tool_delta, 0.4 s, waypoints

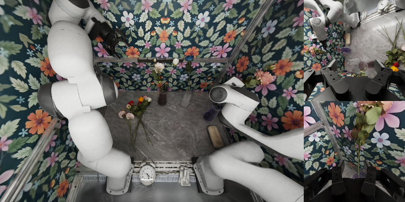R 506 517 481, 67 51 54, 55 15 -82, 47. L -158 312 582, 64 70 -31, -74 68 0, 85. Camera 916, 0 79 61, 100 0 0

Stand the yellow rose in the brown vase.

R441427350515496487499 L500500500
